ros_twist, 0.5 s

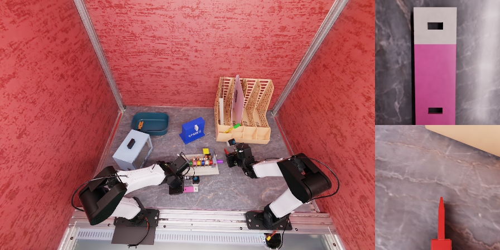R 337 -168 20, 67 26 -70, 37 -93 1, 11. L 134 106 27, 0 -32 -95, -100 -8 3, 14. Camera -135 86 872, 63 0 -77, 2 -100 2

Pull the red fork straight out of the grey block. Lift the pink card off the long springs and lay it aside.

right_twist: {linear: {x: 0.000, y: -0.001, z: -0.001}, angular: {x: -0.01, y: 0.00, z: -0.01}}
right_gripper: {position: 0.007}
left_twist: {linear: {x: -0.001, y: 0.000, z: -0.001}, angular: {x: 0.01, y: -0.01, z: 0.01}}
left_gripper: {position: 0.000}
